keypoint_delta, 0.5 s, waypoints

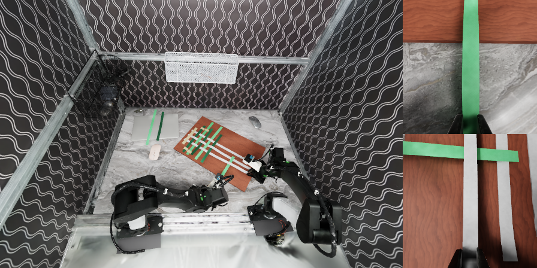R 298 837 371, -46 84 28, 56 3 83, 14. L 96 851 274, 32 79 53, 85 1 -53, 14. Camera 885, 4 80 60, 100 -4 0

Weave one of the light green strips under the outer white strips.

R501520500499497508492496500 L505501503497503498510503492
